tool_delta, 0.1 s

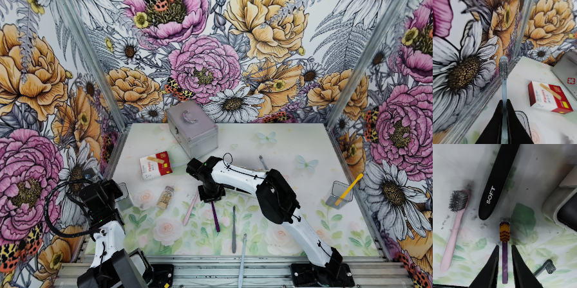R -20 864 419, 1 100 -1, 98 -1 22, 21. L -422 719 424, -42 34 84, 87 -11 48, 7. Camera 883, 0 76 65, 100 0 0

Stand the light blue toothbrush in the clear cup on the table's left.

R498500505500499499501 L485498506498504501493
